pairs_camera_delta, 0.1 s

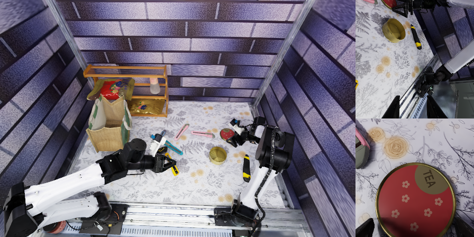R 342 115 980, -43 14 89, 73 -52 44, 93. L -26 188 668, 87 14 47, 48 -10 -87, 32. Camera 849, 0 -63 -77

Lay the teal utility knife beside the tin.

R: position x=-1 y=-3 z=+0 rotation rx=+1.2 ry=-0.3 rz=-0.1 grip=+1 | L: position x=-1 y=+2 z=+1 rotation rx=-0.1 ry=-0.2 rz=+0.3 grip=-1
